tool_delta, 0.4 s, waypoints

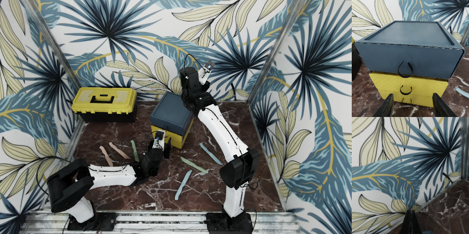R 113 504 618, 33 24 91, 83 38 -40, 0. L -51 736 434, 25 21 94, 97 -1 -25, 52. Camera 920, 1 79 61, 100 -1 0

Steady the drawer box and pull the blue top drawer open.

R413514522497477476500 L500497499501500500499
